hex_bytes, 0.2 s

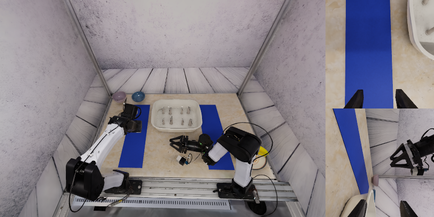R 28 735 371, -98 3 21, -3 -100 2, 39. L -191 702 462, 1 87 49, 100 1 -5, 39. Camera 862, -3 76 65, 100 4 0

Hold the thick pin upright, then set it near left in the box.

8008008008008008008BB7E57B77DB8048037DF8B4
